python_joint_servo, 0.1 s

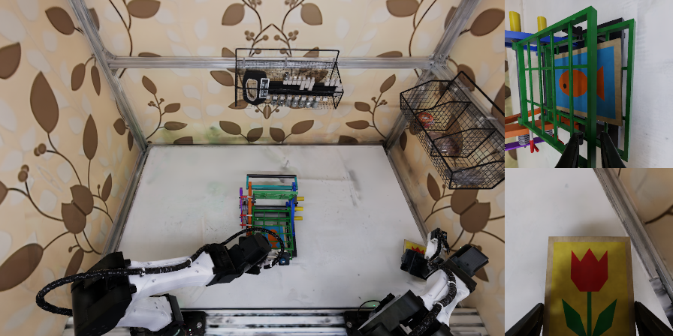R joints -58 51 25 -35 -19 -30, 160 -456 70, 51 -22 -83, -40 -92 -1, 83. L joints -63 74 38 -18 -20 42, 198 46 97, 55 -34 -76, -81 2 -59, 19. Camera -130 63 898, 63 0 -77, 0 -100 0
right.servo_j([-1.018, 0.890, 0.434, -0.605, -0.328, -0.526])
right.gripper.move(0.083)
left.servo_j([-1.098, 1.298, 0.662, -0.308, -0.351, 0.740])
left.gripper.move(0.019)

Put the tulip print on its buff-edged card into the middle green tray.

right.servo_j([-1.015, 0.890, 0.435, -0.598, -0.328, -0.523])
right.gripper.move(0.079)
left.gripper.move(0.021)
